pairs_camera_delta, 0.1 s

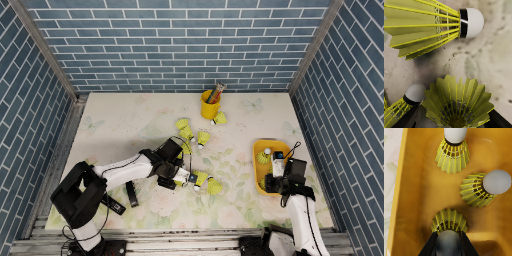R 316 205 902, 0 5 100, 100 -1 1, 25. L -64 199 943, 30 39 87, -31 90 -30, 71. Camera 926, 1 -57 -82

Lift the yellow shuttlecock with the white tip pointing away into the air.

R: position x=-3 y=-3 z=+2 rotation rx=+1.3 ry=-0.9 rz=+0.1 grip=-7 | L: position x=-2 y=+8 z=+8 rotation rx=-1.1 ry=-0.9 rz=+0.5 grip=-6
